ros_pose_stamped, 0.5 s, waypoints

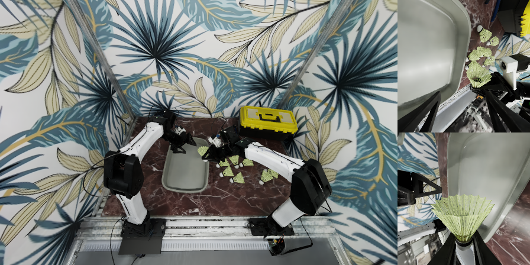R 292 9 153, 1 76 -65, 6 -65 -76, 27. L 341 94 178, -7 -69 -72, 16 -72 68, 79. Camera -43 58 798, 62 -2 -78, -1 -100 2
right_pose: {position: {x: 0.2922, y: 0.0094, z: 0.1526}, orientation: {x: -0.908, y: -0.025, z: -0.016, w: 0.418}}
right_gripper: {position: 0.0268}
left_pose: {position: {x: 0.3412, y: 0.0938, z: 0.1779}, orientation: {x: 0.926, y: 0.060, z: -0.060, w: 0.369}}
left_gripper: {position: 0.0787}

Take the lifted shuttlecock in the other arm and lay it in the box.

right_pose: {position: {x: 0.2902, y: 0.0110, z: 0.1648}, orientation: {x: -0.901, y: -0.035, z: -0.028, w: 0.432}}
right_gripper: {position: 0.0123}
left_pose: {position: {x: 0.3383, y: 0.0757, z: 0.2028}, orientation: {x: 0.896, y: 0.035, z: -0.067, w: 0.437}}
left_gripper: {position: 0.0795}
